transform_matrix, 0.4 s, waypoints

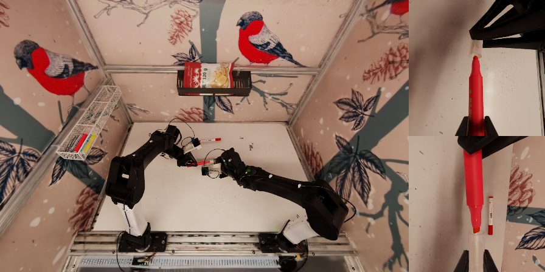R 333 -17 146, 67 43 -61, 63 10 77, 14. L 321 89 146, -12 -74 -66, -90 -19 38, 14. Camera -100 46 874, 64 0 -77, 0 -100 1
right matrix: -0.390 0.632 0.669 0.333 0.897 0.098 0.431 -0.017 0.207 0.768 -0.606 0.146; gripper: 0.014
left matrix: 0.408 -0.905 -0.122 0.321 -0.647 -0.192 -0.737 0.089 0.644 0.380 -0.664 0.146; gripper: 0.014

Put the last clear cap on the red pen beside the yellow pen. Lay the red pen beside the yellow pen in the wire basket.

right matrix: -0.457 0.633 0.625 0.315 0.860 0.133 0.494 0.005 0.229 0.763 -0.605 0.148; gripper: 0.000
left matrix: 0.381 -0.913 -0.147 0.313 -0.656 -0.155 -0.739 0.075 0.651 0.378 -0.658 0.146; gripper: 0.000
